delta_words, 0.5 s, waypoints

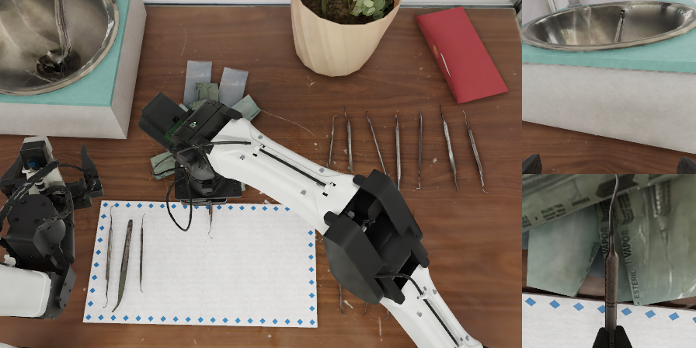R -77 808 305, -5 100 2, 100 4 7, 6. L -331 753 354, -23 21 95, 97 10 21, 92. Camera 850, 1 92 40, 100 -1 0

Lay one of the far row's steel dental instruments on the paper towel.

R left 56 up 21 near 76 tipnear 2 cw 4 tipleft 3 close 6
